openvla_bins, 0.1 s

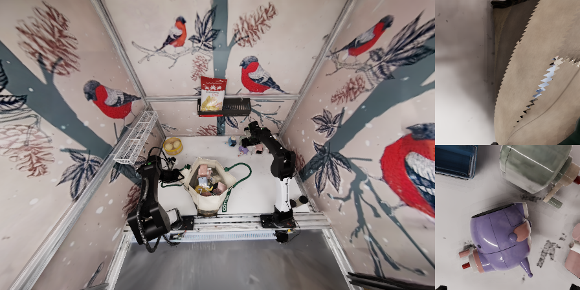R 244 -4 981, -11 31 94, 95 -24 19, 83. L -224 204 760, 53 32 79, 84 -32 -44, 10. Camera 884, 0 -65 -76

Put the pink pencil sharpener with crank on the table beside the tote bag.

117 132 111 128 123 121 235 128 128 128 128 128 128 14
